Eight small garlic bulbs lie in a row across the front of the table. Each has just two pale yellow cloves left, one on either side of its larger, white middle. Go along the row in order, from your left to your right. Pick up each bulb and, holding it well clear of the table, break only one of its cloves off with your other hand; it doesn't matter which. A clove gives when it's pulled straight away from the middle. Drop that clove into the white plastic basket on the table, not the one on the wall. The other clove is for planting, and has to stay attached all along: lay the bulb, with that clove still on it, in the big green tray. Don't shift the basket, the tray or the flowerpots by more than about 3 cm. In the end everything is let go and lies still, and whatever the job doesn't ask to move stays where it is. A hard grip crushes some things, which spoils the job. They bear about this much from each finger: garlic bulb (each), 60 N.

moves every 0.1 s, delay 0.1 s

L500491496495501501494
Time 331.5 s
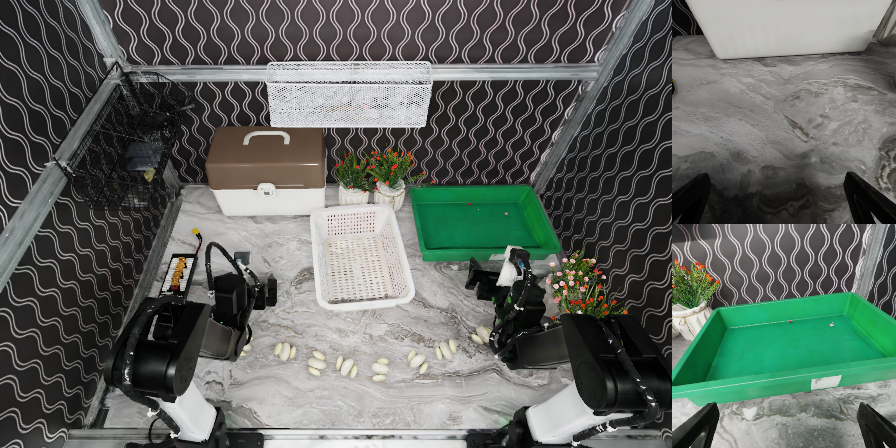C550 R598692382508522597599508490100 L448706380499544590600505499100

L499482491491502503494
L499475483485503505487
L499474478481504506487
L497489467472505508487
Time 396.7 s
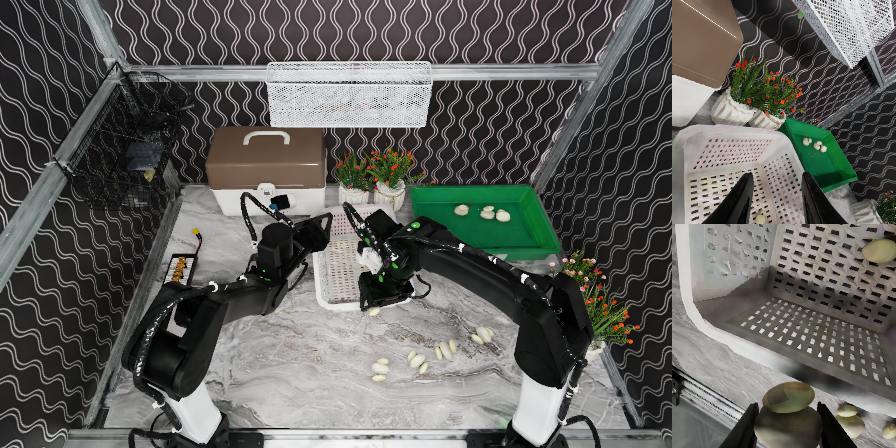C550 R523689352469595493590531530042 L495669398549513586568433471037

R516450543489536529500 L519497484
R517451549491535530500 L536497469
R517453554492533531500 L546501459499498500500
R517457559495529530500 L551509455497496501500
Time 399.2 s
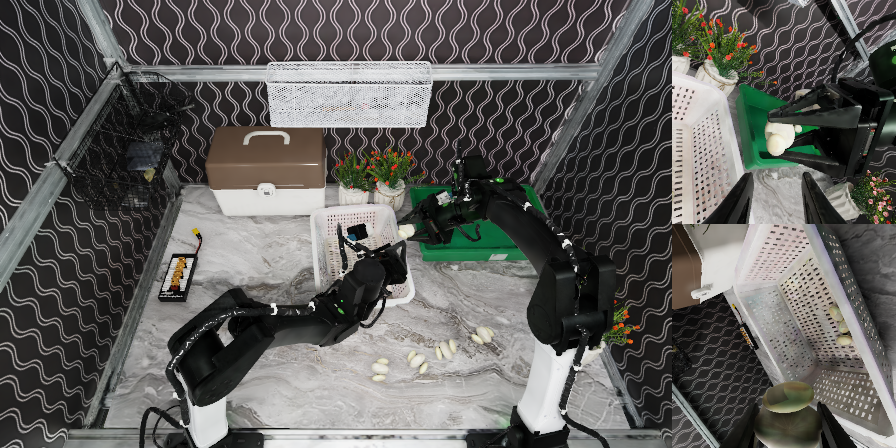C550 R541674390426565514555572458042 L536670378548514587570434472037

hold
R500502499
R500502499
R500502499
R500502499
R500502499
R500502500
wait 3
L505502509
L510504518
L513504522
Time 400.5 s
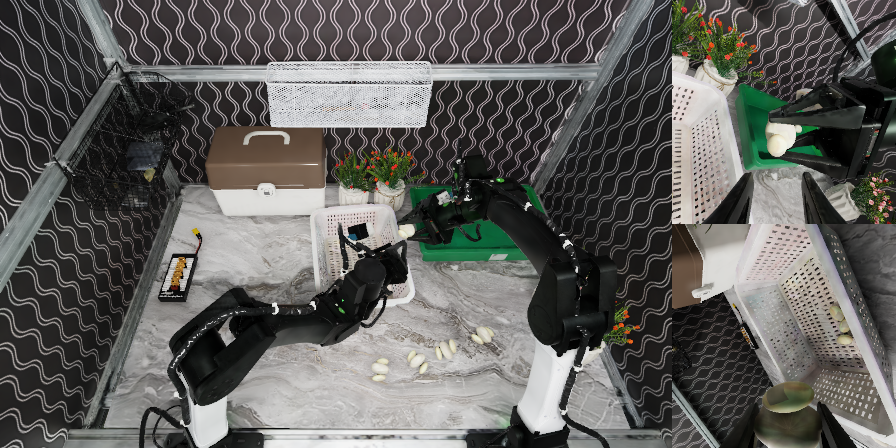C550 R541674390426565514555572458042 L538670380548514587570434472037

L511504523
L507502517
L506500512
L503501506
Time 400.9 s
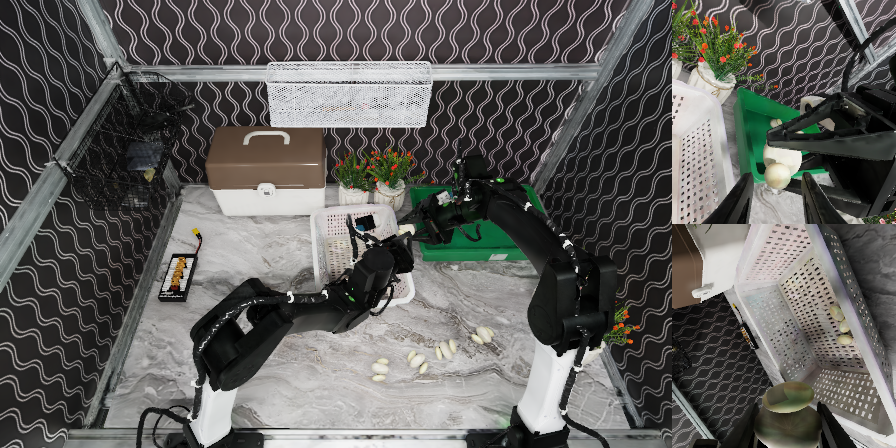C550 R541674390426565514555572458042 L541671387547514587570434473037

L502501503
hold
hold
hold
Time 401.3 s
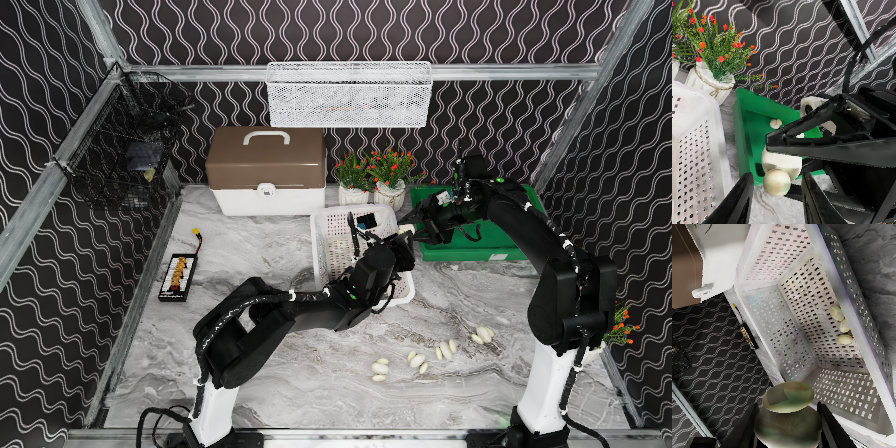C550 R541674390426565514555572458042 L541671387547514587570434473037

hold
L500500501500501500494
L500500501500501500494
L500500500500500500487
L500500500501500500487
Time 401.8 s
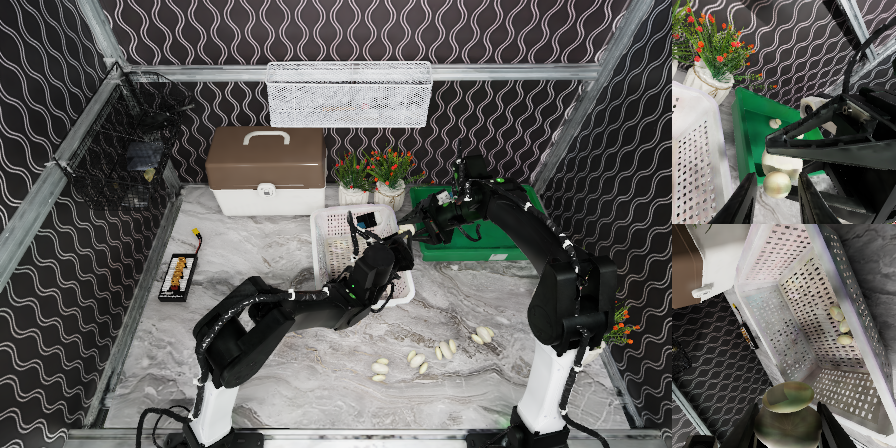C550 R541674390426565514555572458042 L541671388548514587570434472030

L500500500501500500487
L500499500501500500489
L500498499501500500492
L500499499500500500493
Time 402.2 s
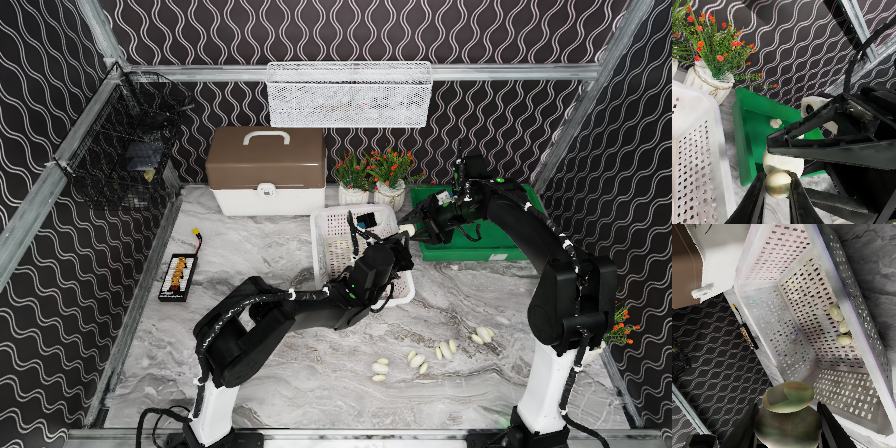C550 R541674390426565514555572458042 L541672388548514587570434472018

L500499499500500500494
L497499494500500500504
L493499489
L482503482497500504500
L471507477494500509500
R515500504503501497500 L464521489487500521500
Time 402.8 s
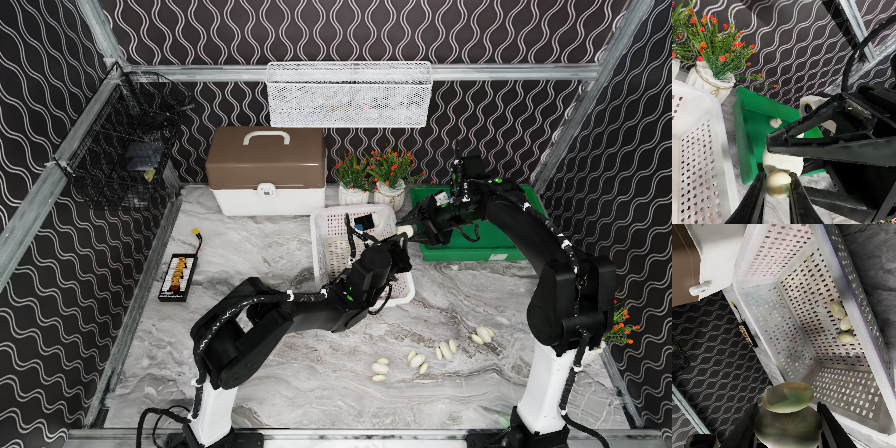C550 R539674389425565513556572459042 L539672386548514586570434472018

R534501509506502494500 L463537504481500530500
R553503513513501486500 L467549516477500536500
R565504513518498480500 L472555519474501539500
R570507518522495471500 L481562512474502537500
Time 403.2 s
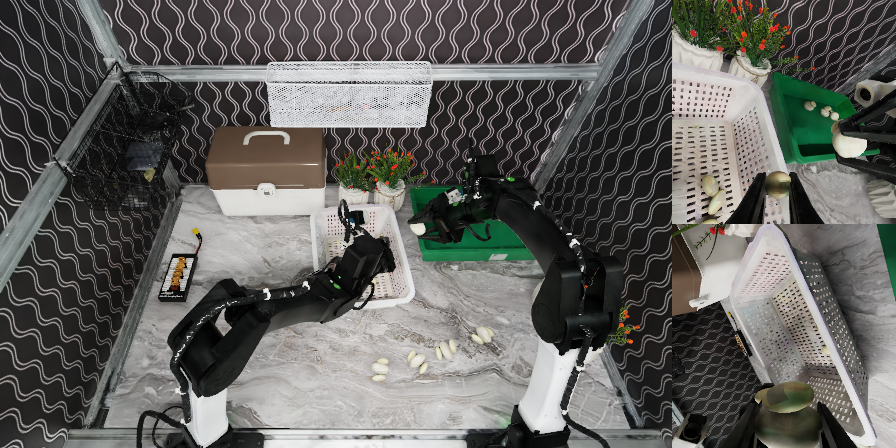C550 R551676393430569520560571462042 L529678389540538583585450482018

R572509523525493465500 L484576504474502536500
R567512530525491460500 L483576494479502528500
R565516537523489458500 L484563491485501519500
R563522546520489456500 L486535492492500510500
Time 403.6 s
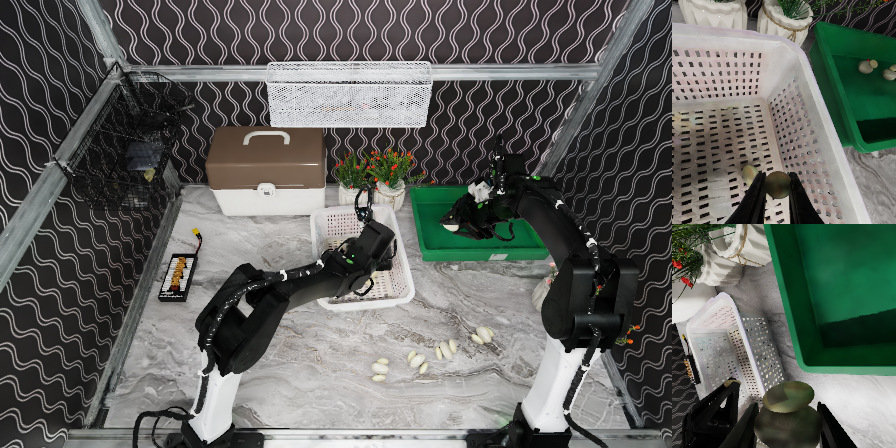C550 R574681401457583535584551482042 L527699392526566571596476488018

R564533553515489456500 L491515495496499504500
R560544552509491460500 L492508496498499502500
R557547550505492464500 L493508496498499502500
R549543544504495475500 L493507496498499502500
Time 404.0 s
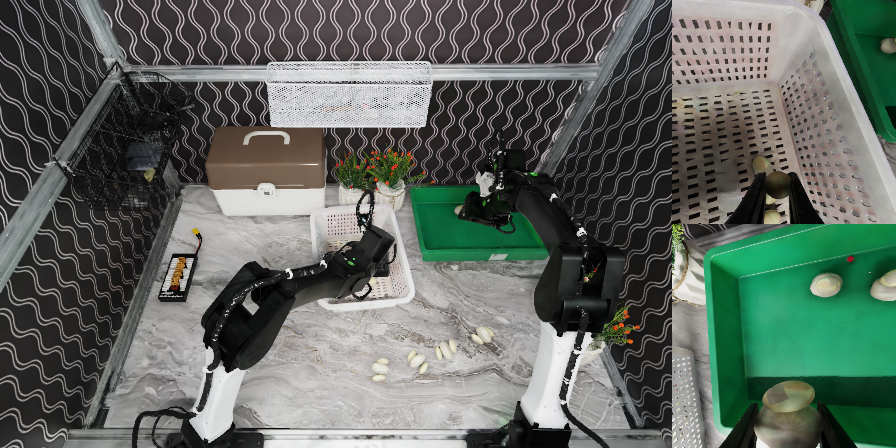C550 R590691415483589542598521494042 L526701392525567570597477488018

R542537541504497485500 L493507496498499502500
R533533534503498492500 L494506497
R526531531503499496500 L495503498
R517530523502499498500 L497500499
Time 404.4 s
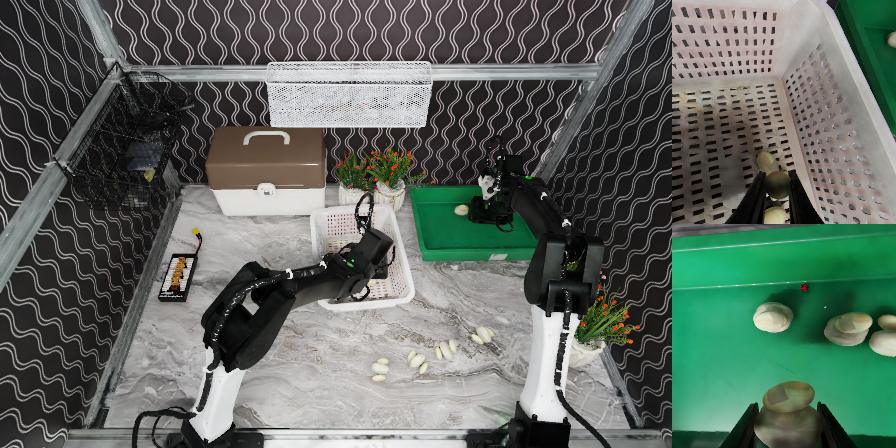C550 R603706427496590543600506498042 L525703391523569569597479488018

R510529517 L498500499
R504523512
R502518510 L499498500
R501510508 L500497500
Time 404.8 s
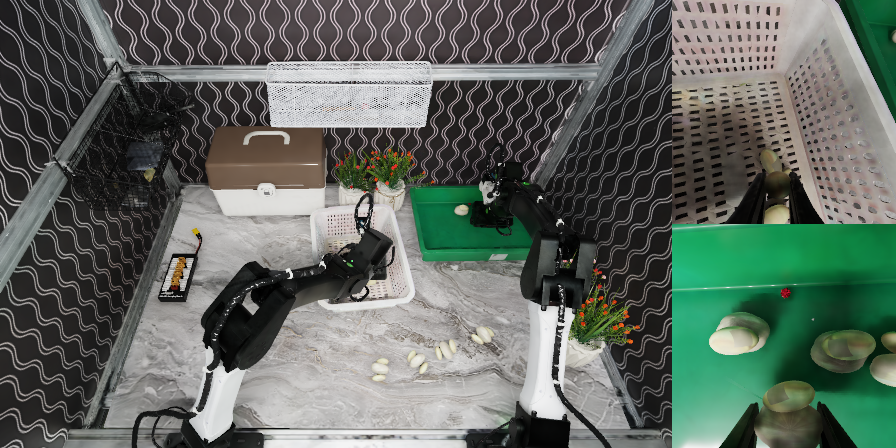C550 R606713430496590543600505499042 L524703391523569568597479488018

R501507507 L500497500
R501508504 L500497501
R501509503 L500497501
R501509502 L500497501
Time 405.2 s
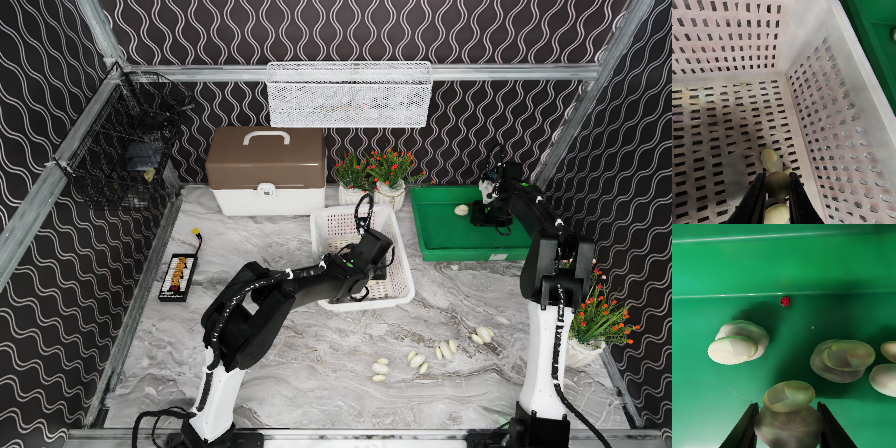C550 R606713431497589545600504499042 L524703391523570568597479488018

R500509502 L500497501
R500508502 L500497501
R500504501 L500497501
R501499502 L500497501
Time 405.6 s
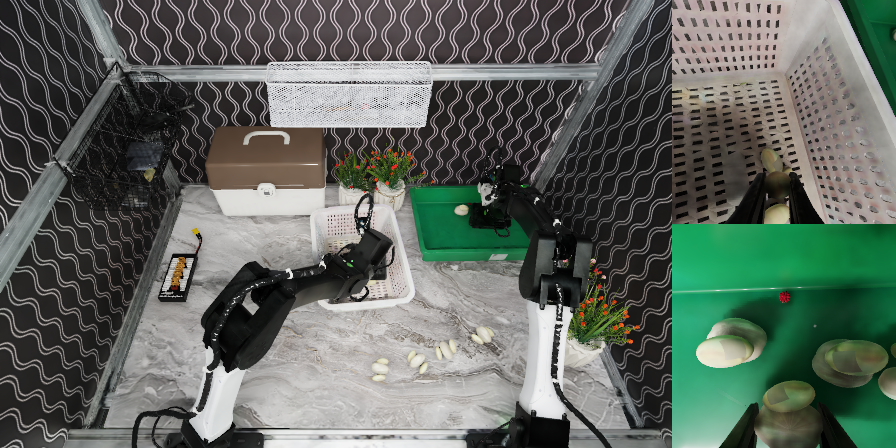C550 R606716431496590543600504499042 L524703391523570568597479488018

R501495503 L500497501
R501495502 L500497501
R500497501 L500497501
L500497501
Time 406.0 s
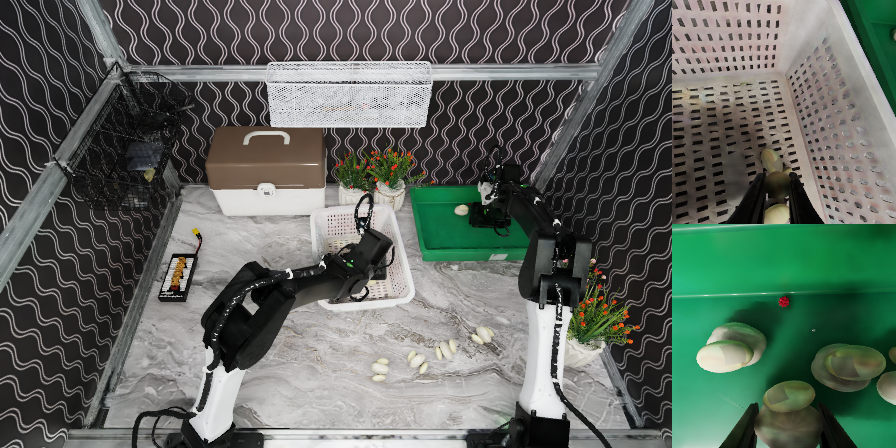C550 R606715432497589545600504499042 L524703391523570568597479489018

L500498500
L500498500
L501498500
L501498500
L501498500
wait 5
R500500499500500500515 L501500500500500500521
R500500499500500500515 L500500500500500500521
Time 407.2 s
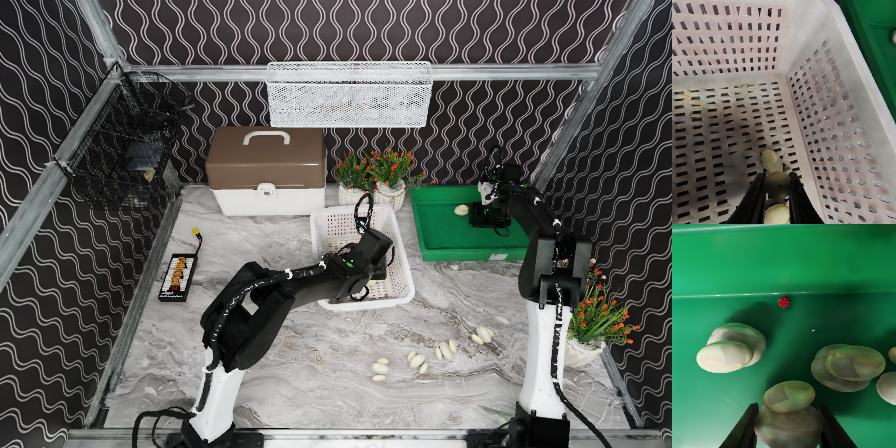C550 R606715432497589545600504499044 L524703391523569569597479489021

R500488493499500500514 L500489501502498495513
R500476486499501500505 L500479502503495489500
R496455473499502500500 L498467506506490480500
R492433463499503500500 L497460511509487472500
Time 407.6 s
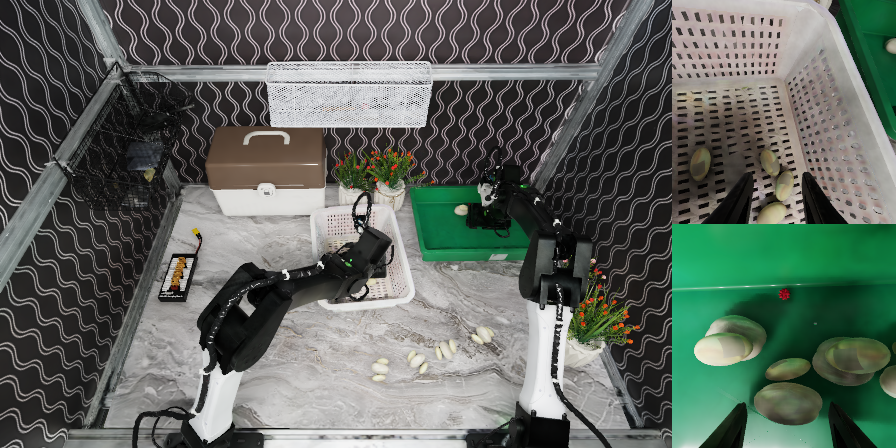C550 R606715429496590542600505499060 L524699391524567570596474491037

R483421455500503499500 L494461516510484467500
R476423449500504499500 L493462520511483464500
R463443438497504500500 L492462523511483463500
R455461433494504500500 L492460525511483463500
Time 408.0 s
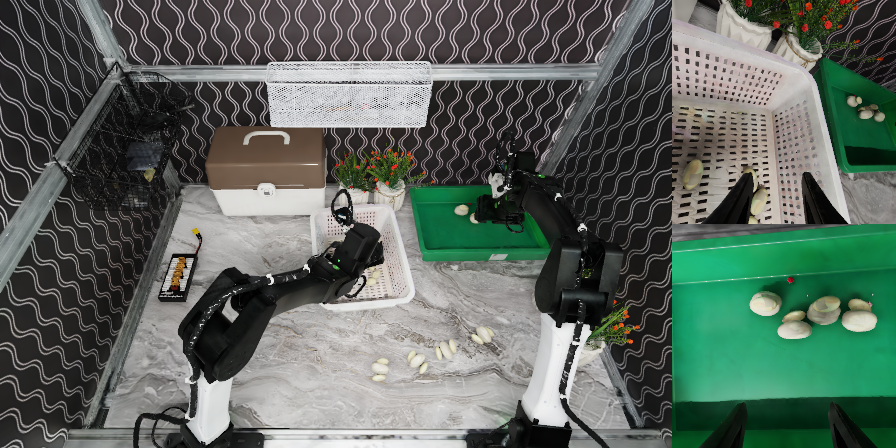C550 R600690414498590544600504495060 L521687395530550581583444503037

R453476430492505500500 L492463525510487469500
R454481431493507500500 L492467523509490475500
R454485430493508499500 L495479515506494484500
R454487431494509499500 L498488508504497490500
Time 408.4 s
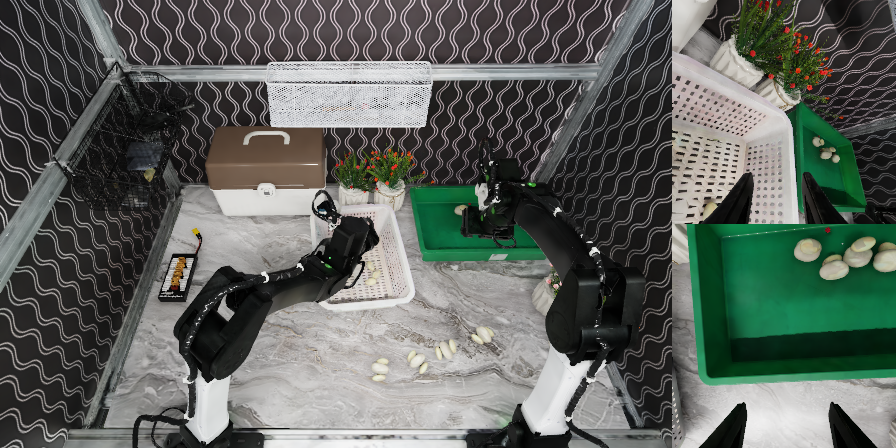C550 R583683392499592538600504493060 L518678402530535589565425508037

R454491432495510499500 L501494503502499495500
R456495431494510499500 L501497502502500497500
R457500432494511499500 L501499502
R458503433494512498500 L501499502
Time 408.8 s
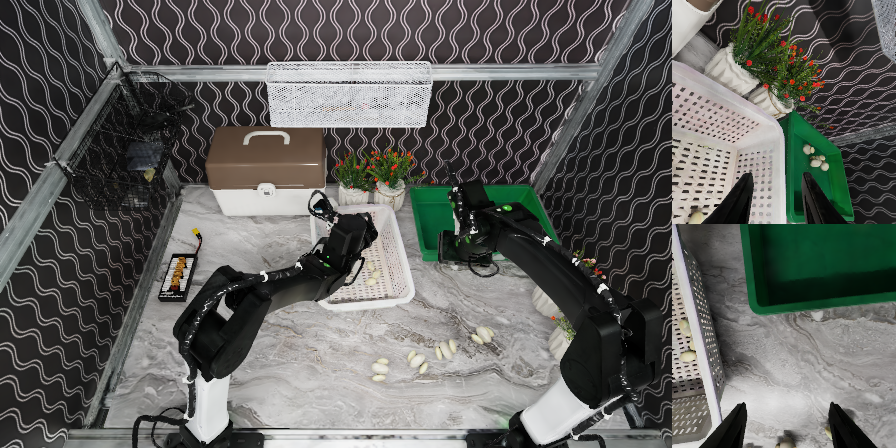C550 R567681374500594534599504491060 L518676403530532590562422507037

R459508433494512498500
R460511433495513497500 L500503500
R461514435496513497500 L500504500
R462516437496513497500 L500505500
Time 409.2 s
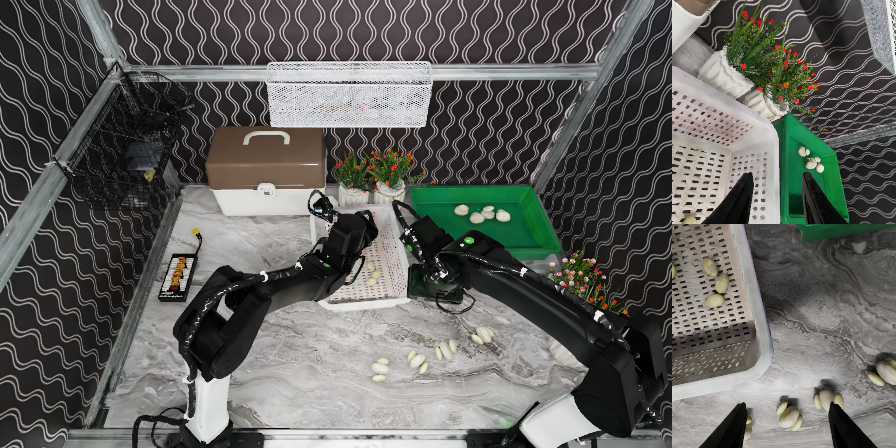C550 R547684350502596528599502487060 L519675403530530590561421506037

R463521440497513498500 L500505500
R464527443497513497500 L500505500
R468538449497512496500 L500504500
R471544457498511495500 L501504500
